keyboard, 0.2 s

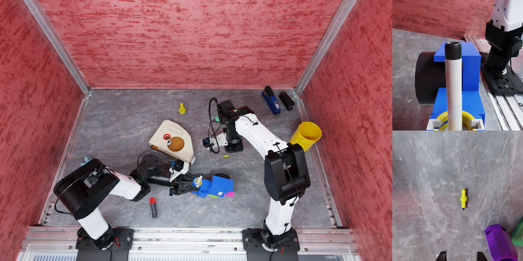R 139 830 420, 3 100 4, -10 -4 99, 20. L -6 801 259, 98 13 -15, -12 -22 -97, 36. Camera 924, -1 85 52, 100 1 0

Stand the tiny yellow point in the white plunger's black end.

R> d2 f8 w2 k1 x1 L> k1 x36
